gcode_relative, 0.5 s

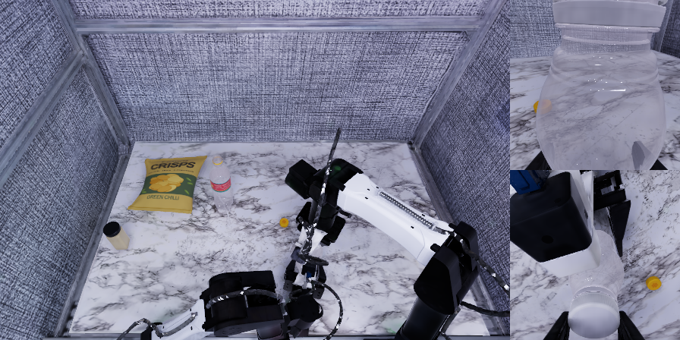R 241 -93 165, -1 0 -100, 56 83 -1, 38. L 229 -85 51, 96 -26 -7, -26 -97 -2, 60. Camera -129 61 878, 64 0 -77, 0 -100 -1

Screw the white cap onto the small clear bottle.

T1 G91 G1 X-0.7 Y-0.7 Z-0.3 A-0.5 B0.1 C-53.1 S34.5
T2 G91 G1 X-0.2 Y1.0 Z-2.0 A0.1 B0.2 C-0.2 S49.3
